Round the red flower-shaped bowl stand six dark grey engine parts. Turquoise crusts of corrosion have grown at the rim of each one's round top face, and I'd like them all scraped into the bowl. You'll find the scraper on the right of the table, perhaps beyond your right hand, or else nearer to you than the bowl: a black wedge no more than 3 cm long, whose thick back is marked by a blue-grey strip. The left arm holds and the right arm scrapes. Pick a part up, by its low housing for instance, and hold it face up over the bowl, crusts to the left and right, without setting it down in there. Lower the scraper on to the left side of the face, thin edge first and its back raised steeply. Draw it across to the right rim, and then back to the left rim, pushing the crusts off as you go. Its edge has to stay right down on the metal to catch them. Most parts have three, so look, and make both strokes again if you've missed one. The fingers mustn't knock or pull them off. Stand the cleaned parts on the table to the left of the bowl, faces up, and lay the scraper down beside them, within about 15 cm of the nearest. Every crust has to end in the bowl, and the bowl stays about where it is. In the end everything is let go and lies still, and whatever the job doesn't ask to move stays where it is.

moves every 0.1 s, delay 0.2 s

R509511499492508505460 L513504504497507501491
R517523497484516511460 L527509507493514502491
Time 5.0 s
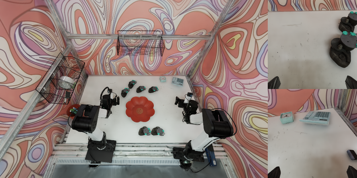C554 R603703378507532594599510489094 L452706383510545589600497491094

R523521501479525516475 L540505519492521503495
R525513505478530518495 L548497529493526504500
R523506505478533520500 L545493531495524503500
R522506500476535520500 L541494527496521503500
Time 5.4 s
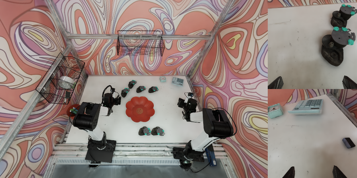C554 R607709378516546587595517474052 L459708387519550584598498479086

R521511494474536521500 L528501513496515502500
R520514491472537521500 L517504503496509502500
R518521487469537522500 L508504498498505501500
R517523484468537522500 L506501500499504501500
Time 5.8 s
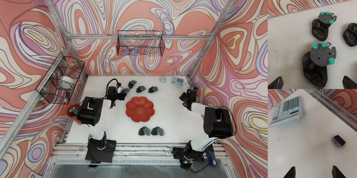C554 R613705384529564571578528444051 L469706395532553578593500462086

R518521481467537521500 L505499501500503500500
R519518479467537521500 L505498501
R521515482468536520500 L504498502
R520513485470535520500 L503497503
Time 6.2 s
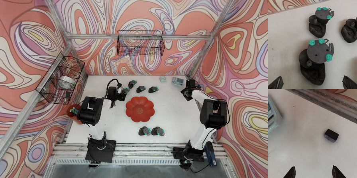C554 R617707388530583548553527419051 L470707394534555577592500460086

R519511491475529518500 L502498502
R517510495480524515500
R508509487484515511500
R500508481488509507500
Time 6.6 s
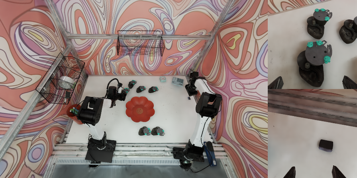C554 R627709394524595519515515402051 L471707395535554576591500459086

R495506477489505505500
R495504483492503503500
R497503488495502502500
R498502492496501501500
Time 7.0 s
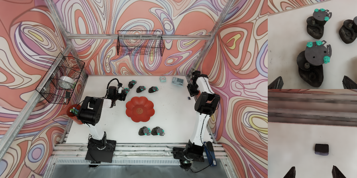C554 R630711393519598509505508400051 L471707395535554576591500458086

R498502494497501501500
R499501495
R500501498
hold
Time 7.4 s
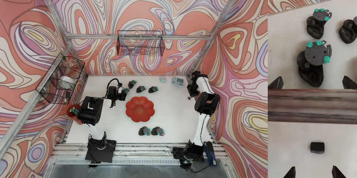C554 R629711391517598506504506400051 L471707395535554576591500458086

hold
hold
hold
hold
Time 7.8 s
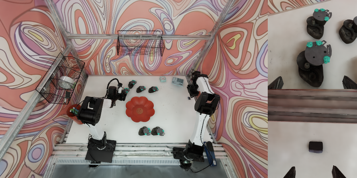C554 R629711391517598505504505400051 L471707395535554576591500458086

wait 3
R501509500499500500500 L501505507502499500500
R501517500498500500500 L503511513503498499500
R502526500496500501500 L506523517502497500500
R502530499495500501500 L507527521502497500500
R501527499496500501500 L507522522503497499500
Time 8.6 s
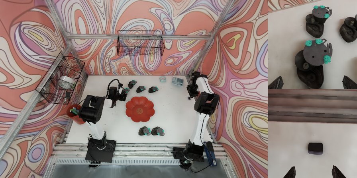C554 R629713391517599504504503400051 L472711395535555575591499458086

R501519500 L504515522504497499500
R501511500 L502507518505497499500
R501509498 L502503516505497499500
R500508496 L501499511504498499500
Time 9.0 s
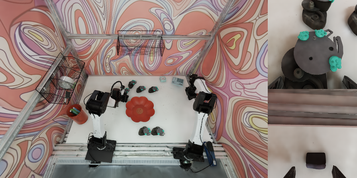C554 R629722391516599500504500400051 L475722400534557574591499459086

R501502498 L499499507502498499500
R501500498 L498499503
R501499497 L498499503
R500500496 L498499503
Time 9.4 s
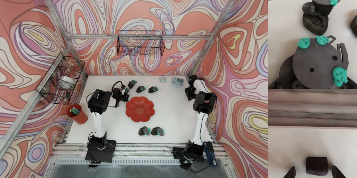C554 R629724391516599501504500400051 L476722402534555576591500459086

R500500496 L498499503
R500499496 L498499503
R500499496 L498500502
R500499497 L499500501
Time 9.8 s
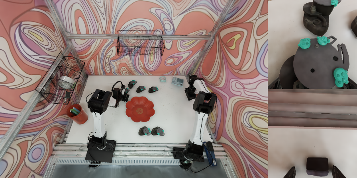C554 R629724391516599501504501400051 L476722402534555576591500460086

R501499498 L499500501
R500499498
R500499498
R500499498
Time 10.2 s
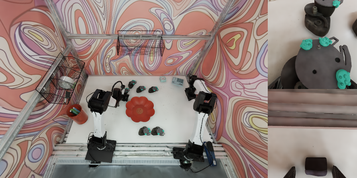C554 R629724391516599501503501400051 L476722403533554577592500460086

hold
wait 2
R501499499499500500460 L500500500500500500460
R501499499499500500460 L500500501500500500460
R501499500500500500469 L500500501500500500460
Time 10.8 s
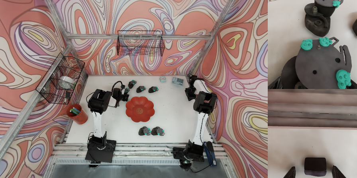C554 R629724390516599501503500400041 L476722403533554577592500460077

R501499502501500500471 L501500500500501500460
R500499502501500499471 L501500500500501500460
R500498502501500499471 L501500500500501500460
R497485499499500500490 L505467507506502498490
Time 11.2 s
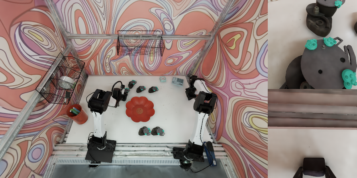C554 R629724389516599500503499400030 L475722403533554577592500461056

R494472496498501501490 L509434514513504497490
R476456494499501503490 L515410507513510497490
R460448493501500505490 L521387501515516497490
R438453487501499512490 L527386490516526497490
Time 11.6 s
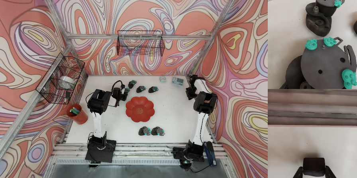C554 R629720389515599498503498400030 L475720403533556576592499460056

R424458486501498517490 L531401477514534498490
R420471481500498522490 L533437462508541500490
R421485477496498525490 L533465451504544502490
R422492475494498528490 L535481444502546501490
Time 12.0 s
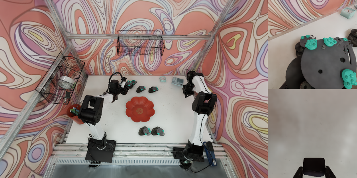C554 R612708386505600499506499400030 L483691401552546572581502441056

R422492478495498530490 L537483441503548499490
R422486478495497531490 L536479443505547497490
R422480480496497532490 L536477445506547495490
R423474481497497533490 L536487445503543495490
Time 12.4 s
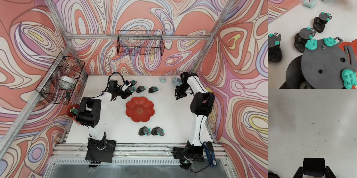C554 R589707379480598492511495401030 L491693386574552543551498414056

R423472479495497534490 L536501442499541496490
R424468480495497534490 L533512442495534498490
R425465480495497534490 L528514445493527498490
R426461479494498534490 L518502461496518496490
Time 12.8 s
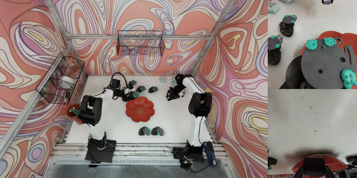C554 R568703374453587487518495402030 L499694373583553513516498401056

R427457480494498534490 L511491476499511494490
R427453482495498532490 L507486485500507493490
R428451484496498531490 L506485488499506493490
R431452482496498527490 L505485488499505493490
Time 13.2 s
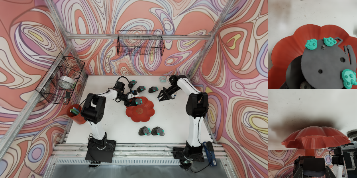C554 R547695368431569480523496403030 L504700364582557498501495400056

R434453481496498525490 L505485489498505493490
R447459484497499520490 L505485491499504493490
R458465487497499516490 L505486493499503493490
R475474494498500511490 L504487496500502495490
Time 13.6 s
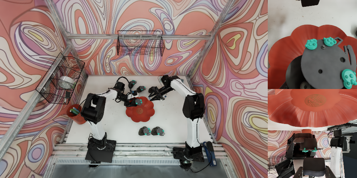C554 R527685363418552475528498404030 L504700362583556496499494400056

R486481497499501508490 L502489498501501496490
R492485499499501507490 L501492499
R493486498500500506490 L500494500
R494486498500500506490
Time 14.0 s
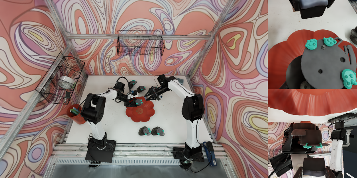C554 R520681361415546474528498404030 L505697361585552493496492400056

R494487498500499506490
R495488497501499505490 L500503501
R496492498501499503490 L500502501
R497495498 L500503501
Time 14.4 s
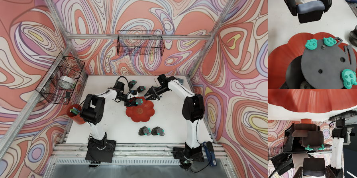C554 R519679361414544474528499404030 L505695360586551493496493400056

R499498499 L499503501
L499502501
L499503500
L500503500
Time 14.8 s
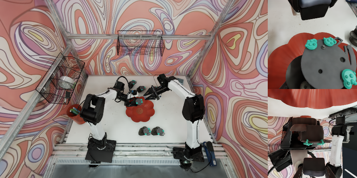C554 R518677361413542474529500404030 L505695361586551493496494400056

L500503500
L499503500
L499503500
L499503499
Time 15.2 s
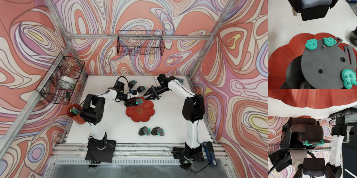C554 R518677361413542474529500404030 L505695361586551494496495400056

L499503499
L499503499
L499502500
L500502500
L500502500
R494498499499499500490 L499502500
R488495497498498500490 L499502500
R476495493499495500490
R466499490500493500490
R468512490499493500490
R474525494497495499490
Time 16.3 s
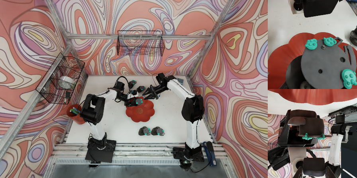C554 R514674359413541472532503405030 L505696361586551494496494400056

R485533501497498499490
R491536504
R498537504497501499490
R501536504497501498490
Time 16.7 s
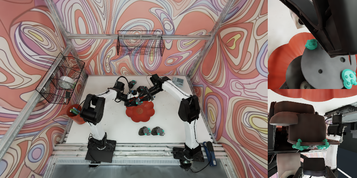C554 R507677355415541467537502407030 L505696361586551494496494400056

R508528507497502499490
R514521511498503499490
R521518512497505498490
R525517513498506498490 L501498500
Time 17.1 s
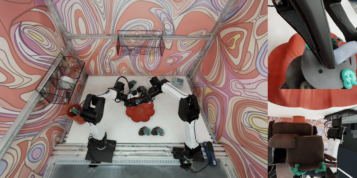C554 R507682355415541467537501407030 L505696361585552494497494400056

R528513510497506496490 L502497499
R529508508497506495490 L502496500
R525490511499505494490 L501495500
R517473510502504496490 L501495501
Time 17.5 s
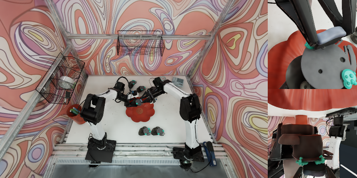C554 R513683358413538469533499405030 L505697360584553494497493400056

R497470501504499498490 L501496501
R482477492505495500490 L500497502
R477495485503494499490 L500497502
R476509484501494499490 L499498502
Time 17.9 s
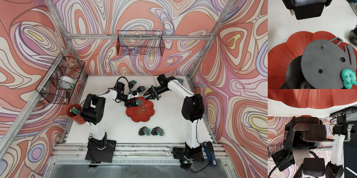C554 R517677361412540474528499404030 L505697360585552493496492400056

R483519491501496499490 L500498502
R489526497 L500498502
R492530499500499498490 L500498501
R491532498499499497490 L500498501
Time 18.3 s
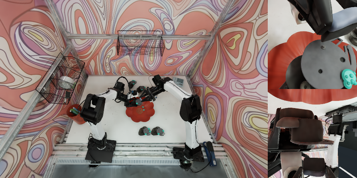C554 R510678356414540468535501406030 L505696360585552493496492400056

R485525496499497498490 L500498501
R480521494499496498490 L500498501
R477518494498496498490 L500498501
R475516494498496497490 L500498501
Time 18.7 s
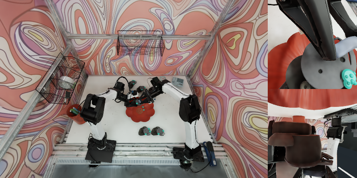C554 R508682354415540466537501407030 L505697360585552493496493400056

R486506489498497496490 L501498501
R496497481498498496490 L502498500
R504487485498500497490 L502498500
R509477491 L502498499
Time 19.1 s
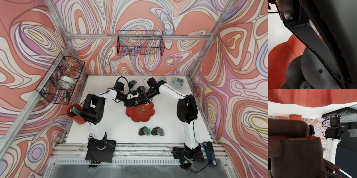C554 R502682351416540462541500409030 L505697361585552494496494400056

R510473499502502499490
R511475504503502500490
R527490524502507500490
R542503542502511499490
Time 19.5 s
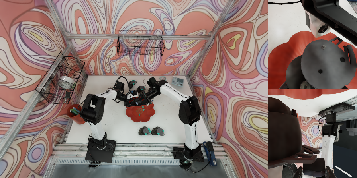C554 R503677347417540461541498409030 L505696361585552494497494400056

R544510543501511499490
R535512535501509499490
R517514518500504499490
R503514505
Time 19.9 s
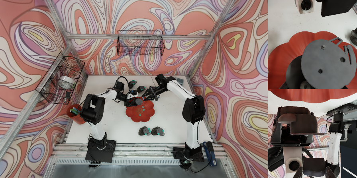C554 R516674358413541473529500404030 L505696361586551494497494400056

R499514502
R499514502
R499514502
R499514502
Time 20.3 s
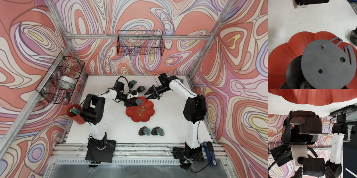C554 R519674360412541476527501404030 L505696361586551494497494400056

R499512501
R499508501
R499504500
hold
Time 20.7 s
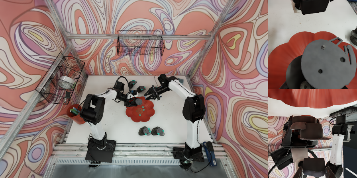C554 R519677361412541475528499404030 L505696361586551494497494400056

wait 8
L490502510500497500490
L480504521501494501490
L463508537501486501490
L449514549501480501490
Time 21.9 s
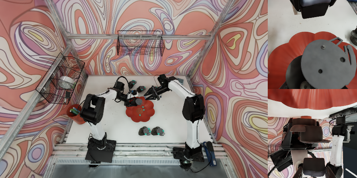C554 R519678361413541474528500404030 L504696362586551495497494400056

L443521554500475502490
L443525555500472502490
L444524556501470503490
L442525556501467504490
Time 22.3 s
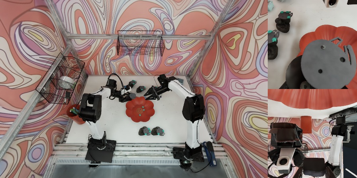C554 R519678361413541474528500404030 L490695376585550513517497402056

L440528554500464504490
L438530553499463504490
L436529553499462503490
L434527555501461503490
